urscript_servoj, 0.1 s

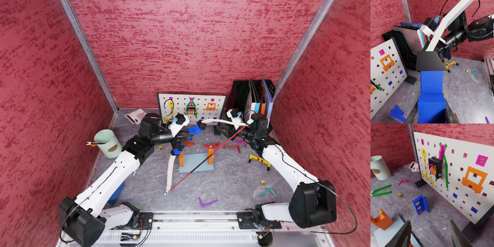R joints 9 79 57 -1 -40 -12, 388 -138 261, 60 74 -31, 77 -64 -3, 48. L joints -28 71 66 -14 38 14, 282 33 339, 36 -90 -26, -93 -36 -4, 28. Camera -111 64 879, 63 -2 -77, -1 -100 2
servoj([0.1551, 1.3806, 1.0018, -0.0184, -0.6948, -0.2171]) # right
rq_move(128) # right
servoj([-0.4931, 1.2428, 1.1573, -0.2439, 0.6687, 0.2395]) # left
rq_move(181) # left

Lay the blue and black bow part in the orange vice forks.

servoj([0.2290, 1.3556, 0.9124, 0.2366, -0.6812, -0.1096]) # right
rq_move(130) # right
servoj([-0.4834, 1.1905, 1.0606, 0.0182, 0.6785, 0.1264]) # left
rq_move(255) # left
